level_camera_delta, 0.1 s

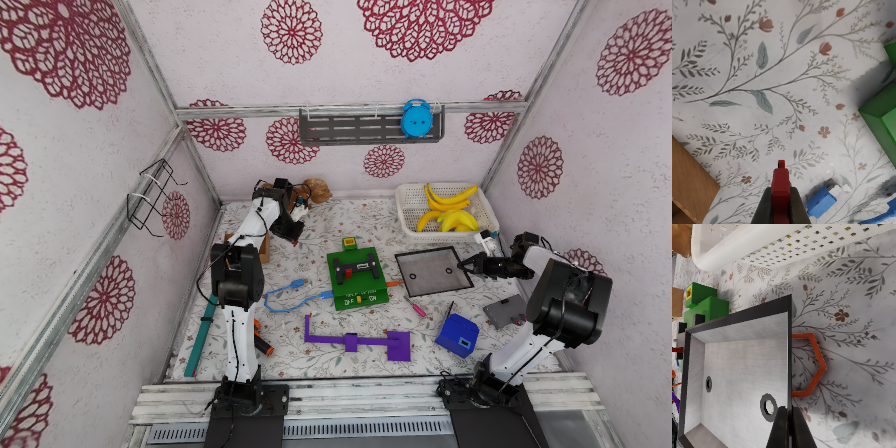R 400 789 478, -64 64 42, 74 66 12, 2. L -158 763 579, 14 97 18, 88 -5 -46, 9. Camera 881, -1 77 64, 100 2 0

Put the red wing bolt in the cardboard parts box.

R500500500500500500498 L435482528506467503491
